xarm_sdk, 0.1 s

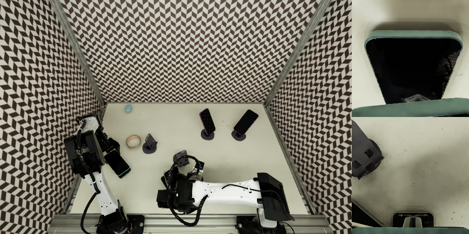R 146 -13 148, 65 -22 -73, -36 -93 -3, 94. L 298 399 62, -26 -25 -93, 71 -70 -1, 72. Camera -112 63 905, 63 0 -78, 0 -100 0
right.set_servo_cartesian([145.8, -13.2, 148.1, -177.4, -42.9, -22.7])
right.set_gripper_position(850)
left.set_servo_cartesian([297.7, 398.9, 61.9, -179.4, 21.2, 45.8])
left.set_gripper_position(647)

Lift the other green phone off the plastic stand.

right.set_servo_cartesian([143.5, -11.5, 140.6, -179.1, -41.5, -21.6])
left.set_gripper_position(510)
